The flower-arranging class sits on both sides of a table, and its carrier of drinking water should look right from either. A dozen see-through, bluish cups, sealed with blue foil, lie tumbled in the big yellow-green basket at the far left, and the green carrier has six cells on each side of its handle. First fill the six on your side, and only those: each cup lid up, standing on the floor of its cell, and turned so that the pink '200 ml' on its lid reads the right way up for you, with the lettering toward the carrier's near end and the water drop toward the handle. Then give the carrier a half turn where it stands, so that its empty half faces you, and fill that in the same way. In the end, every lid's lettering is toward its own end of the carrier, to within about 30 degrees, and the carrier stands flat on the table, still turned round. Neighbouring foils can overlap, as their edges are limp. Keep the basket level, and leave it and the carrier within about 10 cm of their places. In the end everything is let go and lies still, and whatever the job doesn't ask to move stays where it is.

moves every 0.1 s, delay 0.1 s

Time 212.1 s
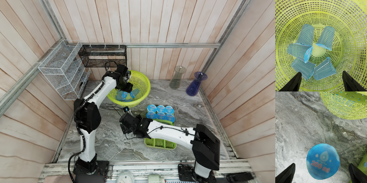C551 R485676330472579555588498547092 L479661389523589539592494461071

R494507513502502503500 L526526523511511485500
R496509512502503503500 L523530522512511484505
R497508512502503503500 L519528521512511484505
R498507511502503503500 L516524518512511485500
R500505510502502503500 L514512515511509488500
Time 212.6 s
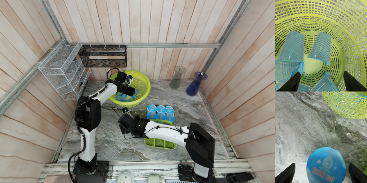C551 R483680331472579555588498547092 L484676395539582543586485451075

R502505509502502502500 L513507513510508490500
R503504508501502502500 L511505510509507491500
R504507506 L508509507508507492500
R505508505 L505512504506506493500
R506508505 L505510503505505495500
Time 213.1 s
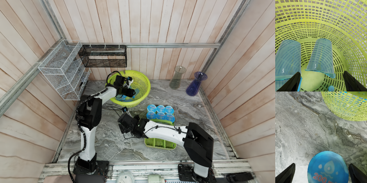C551 R482680332471577556588499547092 L486681399549574547581481445075

R506508504 L507506504504504496500
R506508504 L508506504503503497500
R506508504 L508508503502503497500
R506508503 L507507501501503497500
R506506503 L507507499500503498500
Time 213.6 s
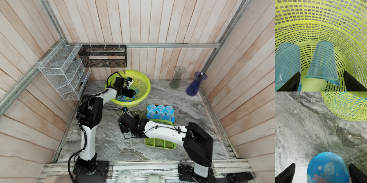C551 R482681333471577557589499546092 L487683401552570549580482442075

R503503502 L507507498499503498500
L506507498499502499500
L506507497499502499500
L505506496498502499500
L505506496498502499500
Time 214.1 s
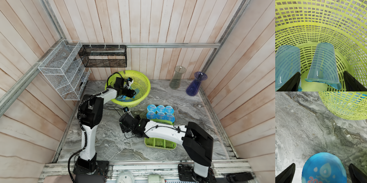C551 R483682333472577557589499545092 L487684402552569550579482442075

L505506496498502499500
L505506496498502499500
L504506496498502499500
L503506496
L502506496
L501505496
